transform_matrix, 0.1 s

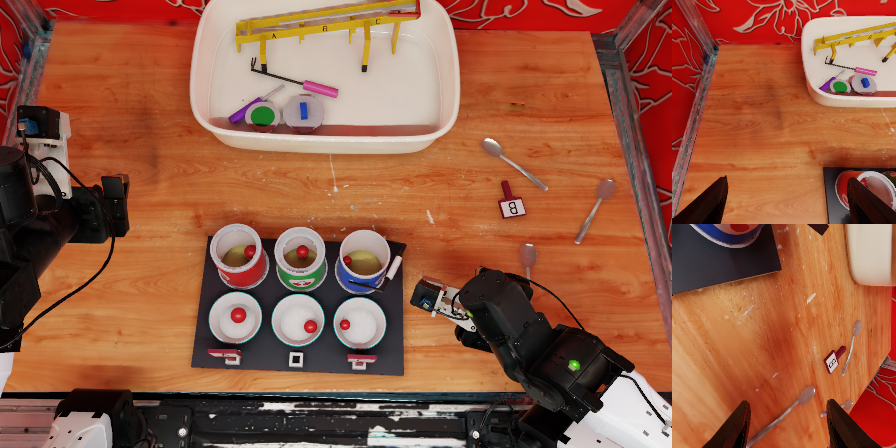R 198 -211 99, 64 4 -77, 75 -26 61, 53. L 275 303 267, 77 0 -64, 0 -100 -1, 80. Camera -12 18 860, 38 -3 -93, 1 -100 3
right matrix: 0.178 0.747 0.640 0.198 0.963 -0.265 0.042 -0.211 0.201 0.609 -0.767 0.099; gripper: 0.053
left matrix: 0.643 -0.003 0.766 0.275 -0.007 -1.000 0.002 0.303 0.766 -0.007 -0.643 0.267; gripper: 0.080

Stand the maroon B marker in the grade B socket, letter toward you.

right matrix: 0.245 0.692 0.679 0.232 0.879 -0.454 0.145 -0.220 0.409 0.561 -0.719 0.098; gripper: 0.055
left gripper: 0.081
